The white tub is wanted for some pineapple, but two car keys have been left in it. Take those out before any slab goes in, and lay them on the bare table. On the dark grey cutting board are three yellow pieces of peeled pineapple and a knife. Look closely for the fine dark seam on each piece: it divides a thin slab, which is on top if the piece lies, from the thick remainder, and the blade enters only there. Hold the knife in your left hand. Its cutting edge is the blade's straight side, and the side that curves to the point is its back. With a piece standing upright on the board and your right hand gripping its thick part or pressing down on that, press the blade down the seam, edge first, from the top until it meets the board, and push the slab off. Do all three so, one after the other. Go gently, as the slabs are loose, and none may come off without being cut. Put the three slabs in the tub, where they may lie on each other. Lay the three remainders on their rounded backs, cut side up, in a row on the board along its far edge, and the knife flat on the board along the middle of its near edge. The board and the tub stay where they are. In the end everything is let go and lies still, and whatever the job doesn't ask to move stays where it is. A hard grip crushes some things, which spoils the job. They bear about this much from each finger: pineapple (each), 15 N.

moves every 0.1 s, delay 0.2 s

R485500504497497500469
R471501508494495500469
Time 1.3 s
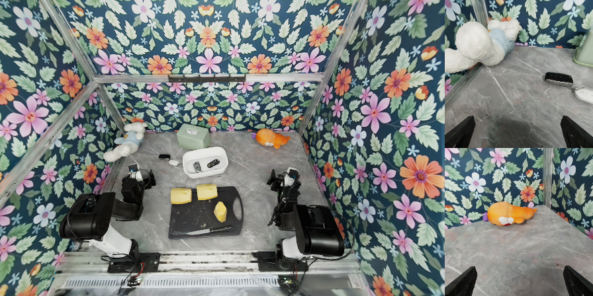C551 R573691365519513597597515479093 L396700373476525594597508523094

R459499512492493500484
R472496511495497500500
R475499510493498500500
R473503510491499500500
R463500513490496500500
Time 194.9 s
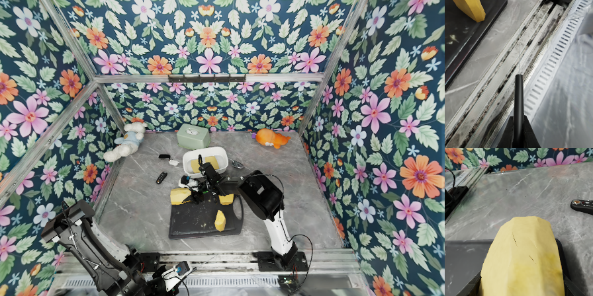C551 R451702341413546484487510599065 L467701263557574535551501414009

R521491499515493478500
R523499498515492477500
R521496498516492477500
R518491499517491479500
R516491499518490479500
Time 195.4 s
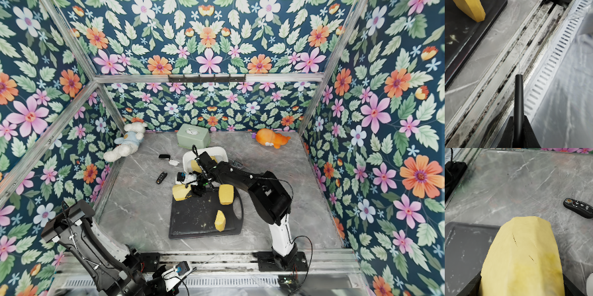C551 R458698342429569486480499598065 L467701263557574535551501414009

R517493499517490479500
R518495500517490478500
R519498501516491477500
R519500501516491476500
R519503502515491476500
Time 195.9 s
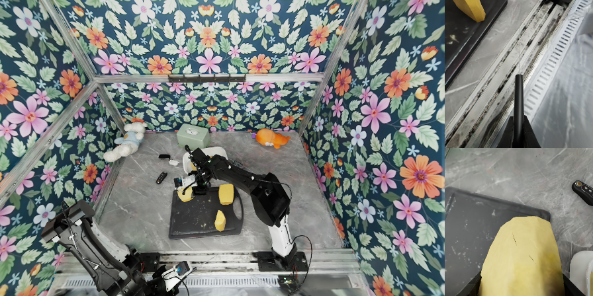C551 R463695340450586493467489594065 L467701263557574535551501414009

R520506502515492475500
R521507503515492474500
R522506504515492474500
R522504505515492474500
R523503506515492474500
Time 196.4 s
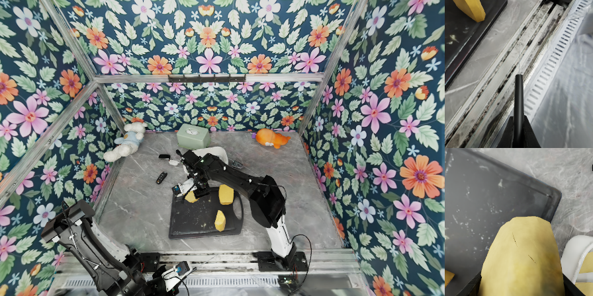C551 R469696339475597504454485588065 L467701263557574535551501414009

R524502506516492474500
R524503506516492473500
R524502506516492473500
R525504506514492472500
R526505507514492471500
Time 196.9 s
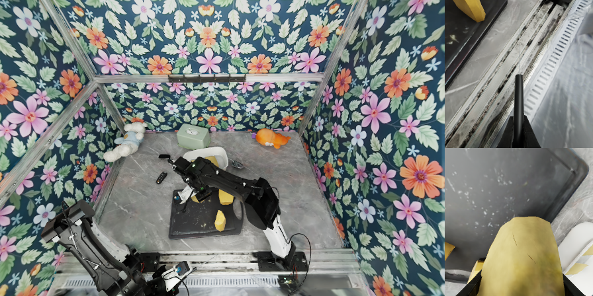C551 R475697339497599516443485581065 L467701263557574535551501414009

R523509508510493474500
R518510508506494478500
R514510508504496482500
R511505507503496486500
R511503505503497489500
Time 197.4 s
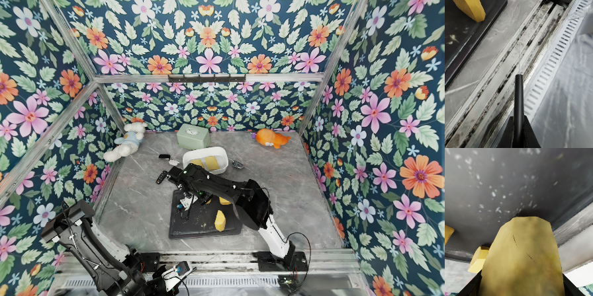C551 R480702339519595524435494576065 L467701263557574535551501414009

R510502504503497490500
R510503504503497491500
R510506504503497491500
R509509504503497491500
R510509504503497491500
R510508504503497491500
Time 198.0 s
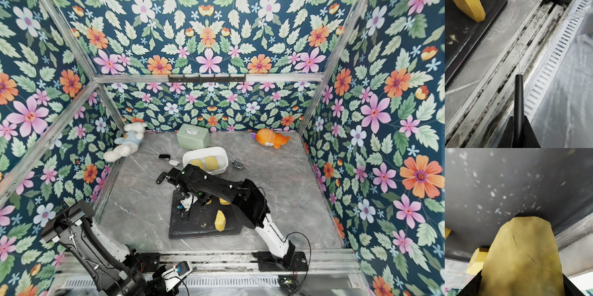C551 R480704339522595523435496576065 L467701263557574535551501414009

R510506504503497491500
R510505504503497491500
R510505504503497491500
R510505504503497491500
R509504503503498492500
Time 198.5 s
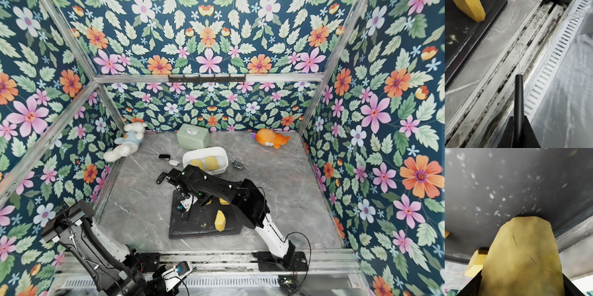C551 R480706339522595524434497575065 L467701263557574535551501414009

R508501501502498494500
R506499500501499495500
R505499499500499497500
R503499499
hold
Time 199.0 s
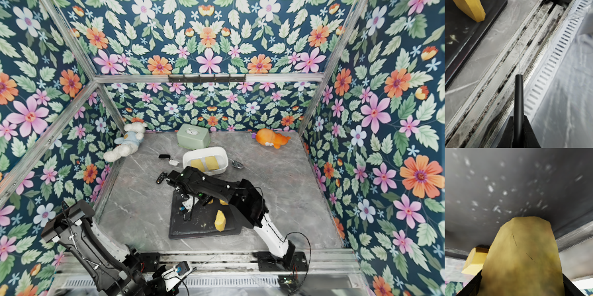C551 R482707340528592527433499574065 L467701263557574535551501414009

hold
hold
hold
R499499500500500500524
R499500500500500500524
R498484499502505507513
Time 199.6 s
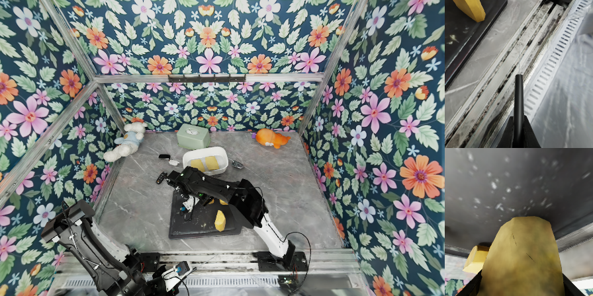C551 R483707340529592527432500574070 L467701263557574535551501414009

R496468499504510515500
R496452499506513521500
R496441499507516525500
R497441499507517526500
R496446499505518526500
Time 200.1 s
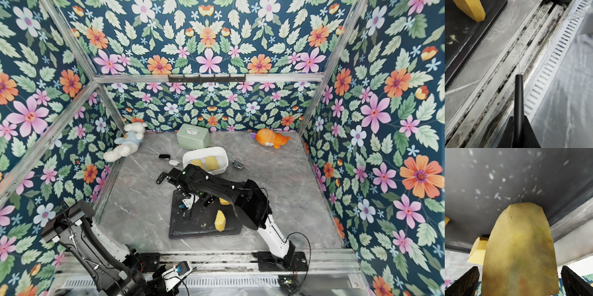C551 R482696340520593531438487578088 L467701263557574535551501414009

R496449499504519526500
R496448500504519527500
R500450492503521527500
R503453484500522527500
R508467473496522525500
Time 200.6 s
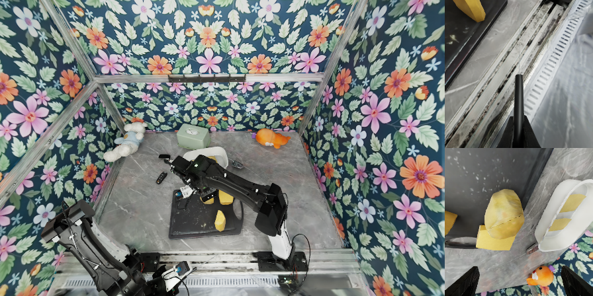C551 R483677339503593537459467585088 L467701263557574535551501414009

R512481465492521522500
R510494466491517517500
R506498463490516516500
R505499462489517516500
R506499463489516516500
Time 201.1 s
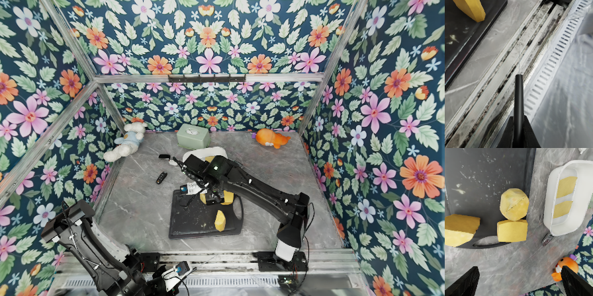C551 R490668330494594534483465592088 L467701263557574535551501414009

R507503463488517515500
R508509462486519512500
R503511469487517510500
R498521478487516504500
R495527486487514501500
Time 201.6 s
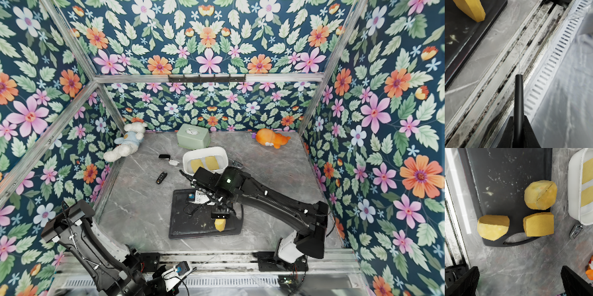C551 R497671315491597523504477597088 L467701263557574535551501414009

R494531490488512498500
R491524493490509500500
R490522496492508500500
R489519498493507501500
R490520499493507500500
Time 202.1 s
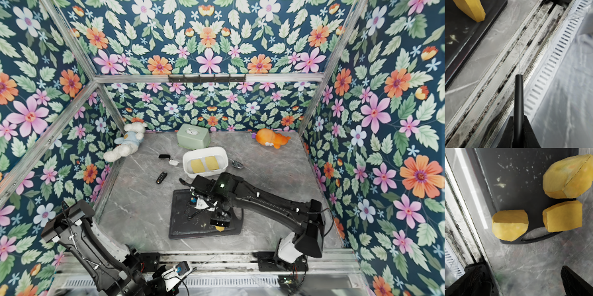C551 R498679311499599514514486598088 L467701263557574535551501414009

R490520500493506500500
R490517500494506501500
R490514500495506502500
R491514500495506502500
R492514500495506501500
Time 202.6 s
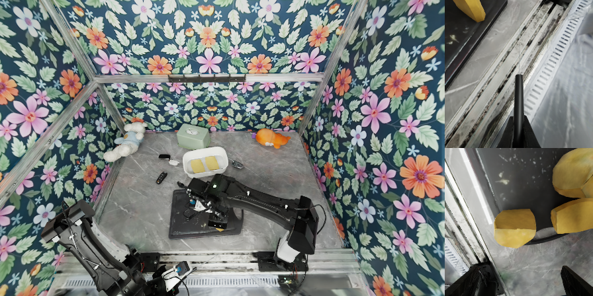C551 R498685311505599509516490598088 L467701263557574535551501414009

R492515500495506501500
R492512501495505502500
R492509501496505503500
R492507501497504504500
R492506501497504504500
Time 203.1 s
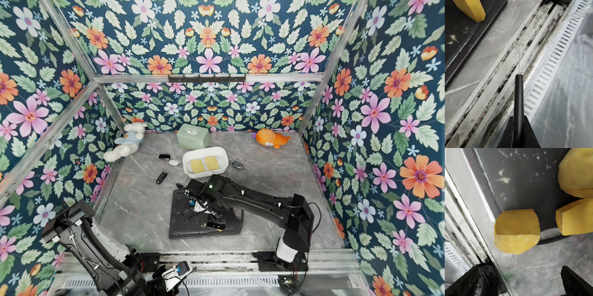C551 R497688310509599506518492598088 L467701263557574535551501414009

R492506501497504504500
R492506501497504504500
R494505500498503503500
R495504500499502502500
R497502499
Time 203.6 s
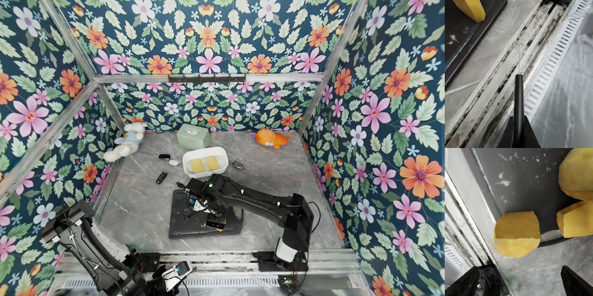C551 R496689311507600505520494598088 L467701263557574535551501414009

hold
hold
hold
R501507500498505496495
R501515500497510493495
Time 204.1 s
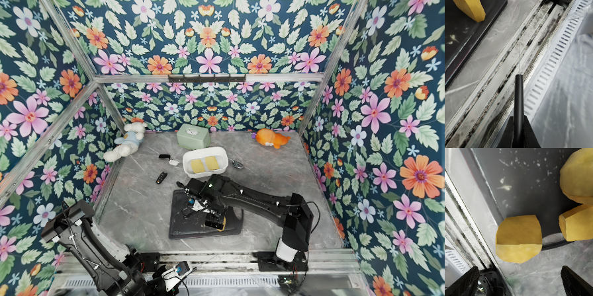C551 R495689311505600504522495597088 L467701263557574535551501414009

R501525500495510489500
R502526500495508488500
R502523500495505489500
R502511500497503494500
R502507501498502495500
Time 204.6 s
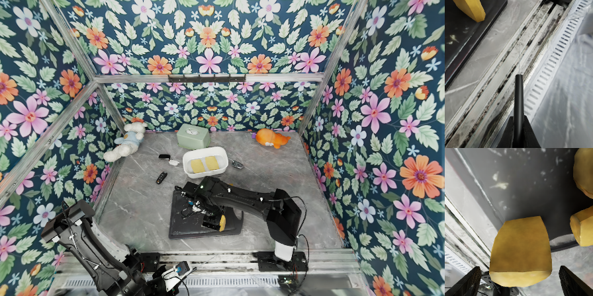C551 R495700311519598497530498595084 L467701263557574535551501414009

R501505501498501496500
R501508501498501495500
R501507501497500495500
R500505501498500496500
R500503502498500496500
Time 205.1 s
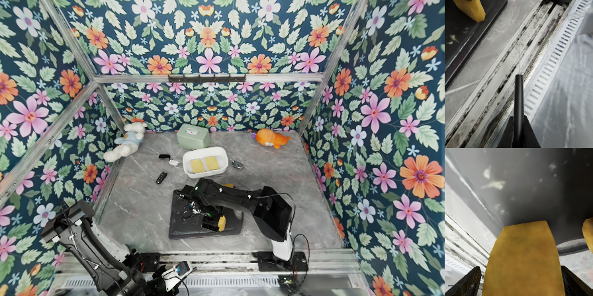C551 R496705310525597493532499595084 L467701263557574535551501414009

R500503501498500496500
R500503501498500496500
R501500501499500497500
R501496501
R501494501
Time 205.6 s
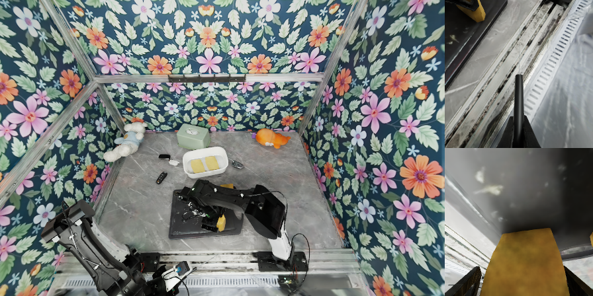C551 R496709310529595491532500595084 L467701263557574535551501414009

R501494501
R501494501
R501494501
R502495501
R503496500
R503498500
